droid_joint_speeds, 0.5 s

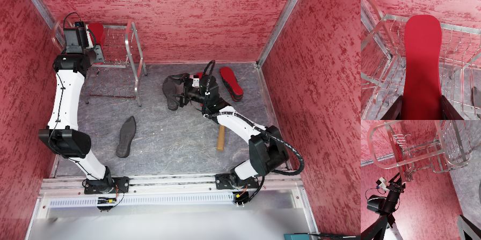R joints 28 86 57 20 -33 99, 362 -9 280, 48 86 -15, -28 -1 -96, 94. L joints -3 101 115 -48 -9 -6, 495 316 361, 81 13 -56, 16 -99 0, 48. Camera -148 -24 955, 46 -2 -89, -4 -100 1

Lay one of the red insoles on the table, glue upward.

[0.00, 0.00, 0.00, 0.00, 0.00, 0.00, 0.00, -0.03, -0.19, 0.07, -0.26, 0.01, 0.01, 0.65]
